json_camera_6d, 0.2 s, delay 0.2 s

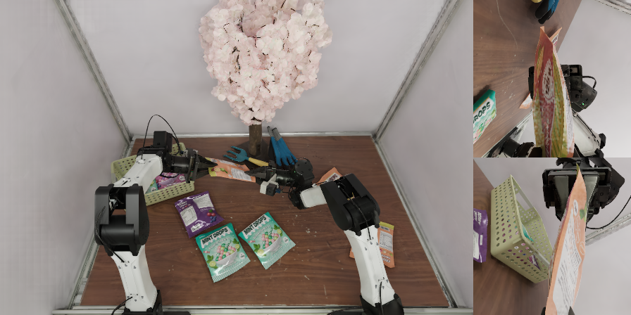R 39 61 923, -100 -10 -1, 9 -93 -36, 8. L -80 34 893, 93 8 35, 23 -89 -39, 16. Camera 882, -2 -64 -76
{"right": {"position": [0.039, 0.061, 0.923], "rotation": [-0.029, 0.357, -0.934, 0.091, -0.929, -0.358], "gripper": 0.008}, "left": {"position": [-0.080, 0.034, 0.893], "rotation": [-0.279, -0.444, 0.852, 0.226, -0.892, -0.391], "gripper": 0.016}}

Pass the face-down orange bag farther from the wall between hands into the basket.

{"right": {"position": [0.041, 0.060, 0.923], "rotation": [-0.026, 0.353, -0.935, 0.082, -0.932, -0.354], "gripper": 0.040}, "left": {"position": [-0.080, 0.034, 0.894], "rotation": [-0.279, -0.444, 0.852, 0.227, -0.892, -0.391], "gripper": 0.000}}
